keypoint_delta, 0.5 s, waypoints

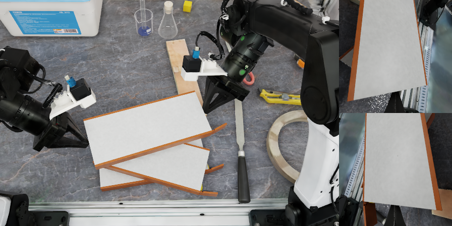R 98 597 360, -50 70 -51, -26 44 86, 0. L -172 585 265, 71 69 -16, 27 -47 -84, 0. Camera 727, 2 87 50, 100 -2 0

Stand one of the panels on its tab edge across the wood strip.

R495451516451508581449488595 L534455576491519561493501575
